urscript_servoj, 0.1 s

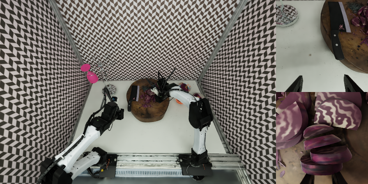R joints 24 116 94 -48 -6 -16, 425 -98 98, 26 22 -94, 66 -75 1, 27. L joints -28 54 41 -28 -12 -15, 283 203 179, 73 -14 -67, -13 -99 7, 64. Camera -112 46 882, 62 2 -78, 1 -100 -2
servoj([0.4154, 2.0253, 1.6427, -0.8329, -0.1008, -0.2860]) # right
rq_move(183) # right
servoj([-0.4804, 0.9448, 0.7081, -0.4840, -0.2064, -0.2676]) # left
rq_move(83) # left

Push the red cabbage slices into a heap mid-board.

servoj([0.4272, 2.1019, 1.7553, -0.8864, -0.0974, -0.2814]) # right
rq_move(184) # right
servoj([-0.4753, 0.9646, 0.7048, -0.4921, -0.2060, -0.2612]) # left
rq_move(80) # left
